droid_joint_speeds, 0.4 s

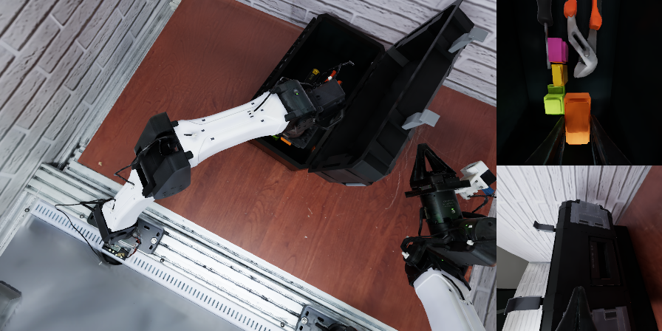R joints -6 90 38 52 -41 90, 434 -245 228, 83 56 -2, -2 0 -100, 0. L joints -38 134 122 -65 -8 -28, 416 11 74, 23 -2 -97, -15 -99 -1, 31. Camera 143 3 754, 20 10 -97, 44 -90 -1

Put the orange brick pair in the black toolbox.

[0.00, 0.00, 0.00, 0.00, 0.00, 0.00, 1.00, 0.00, 0.01, -0.13, 0.15, 0.00, 0.00, 1.00]
